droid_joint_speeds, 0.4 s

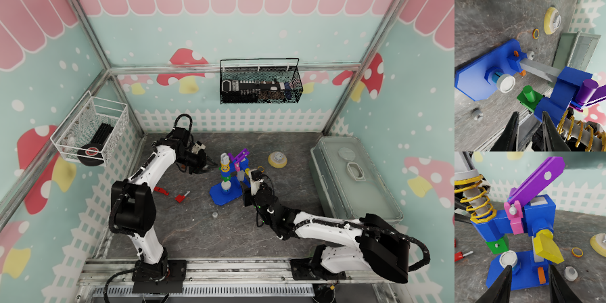R joints 56 77 33 23 33 16, 289 -39 180, 89 36 -27, 35 -93 -6, 40. L joints -12 103 87 -56 49 -29, 357 105 189, 6 -78 -62, 14 -61 78, 24. Camera -115 47 883, 63 -1 -78, -1 -100 0

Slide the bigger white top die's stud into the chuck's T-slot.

[-0.32, 0.08, -0.15, 0.15, -0.19, -0.02, 0.56, 0.03, -0.16, -0.23, 0.22, 0.04, 0.20, 0.76]
